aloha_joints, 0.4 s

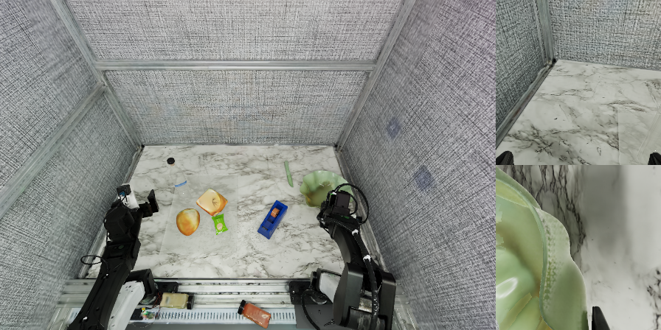R joints -14 65 32 -19 0 88, 284 -380 76, 58 -16 -80, -78 17 -60, 10. L joints 9 40 17 11 -3 0, 296 362 191, 95 20 -22, 21 -98 0, 93. Camera -125 -50 885, 64 0 -77, 0 -100 0
[0.162, 0.695, 0.296, 0.185, -0.054, -0.007, 0.99, -0.240, 1.139, 0.557, -0.337, 0.002, 1.534, 0.10]

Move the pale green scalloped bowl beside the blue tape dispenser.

[0.161, 0.704, 0.296, 0.185, -0.052, -0.008, 1.00, -0.308, 1.151, 0.408, -0.155, -0.020, 1.579, 0.00]
